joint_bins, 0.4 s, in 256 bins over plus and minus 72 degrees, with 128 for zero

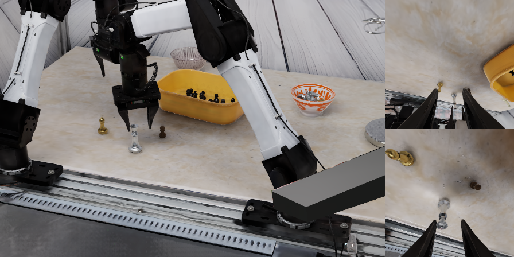R joints 66 128 108 -68 4 36, 195 93 72, 10 0 -100, 49 -87 5, 46. L joints -7 124 110 -84 7 -36, 382 240 110, -16 -9 -98, 50 -87 0, 43. Camera -965 -406 731, 84 27 -47, 30 -95 0

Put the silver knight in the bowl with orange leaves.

128 128 129 131 128 128 120 128 128 128 128 128 128 116
